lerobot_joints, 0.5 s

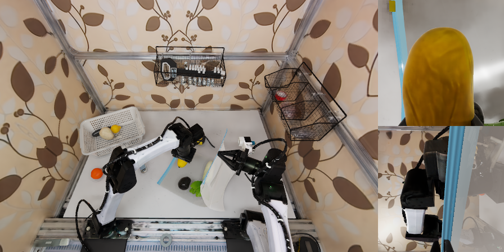R joints -9 38 33 -1 -73 84, 208 -176 314, 44 90 -3, -1 -3 -100, 3. L joints -51 125 116 -77 -6 -28, 296 -27 122, 13 1 -99, -39 -92 -6, 44. Camera -114 -57 882, 63 1 -78, 0 -100 -1
{"right_j1.pos": -8.8, "right_j2.pos": 38.4, "right_j3.pos": 33.3, "right_j4.pos": -0.7, "right_j5.pos": -72.6, "right_j6.pos": 84.2, "right_grip.pos": 4, "left_j1.pos": -50.8, "left_j2.pos": 125.2, "left_j3.pos": 115.8, "left_j4.pos": -76.6, "left_j5.pos": -6.1, "left_j6.pos": -27.8, "left_grip.pos": 47}

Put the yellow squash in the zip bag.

{"right_j1.pos": -8.8, "right_j2.pos": 38.4, "right_j3.pos": 33.3, "right_j4.pos": -0.7, "right_j5.pos": -72.6, "right_j6.pos": 84.2, "right_grip.pos": 1, "left_j1.pos": -55.2, "left_j2.pos": 131.3, "left_j3.pos": 117.7, "left_j4.pos": -69.5, "left_j5.pos": -3.4, "left_j6.pos": -29.3, "left_grip.pos": 43}
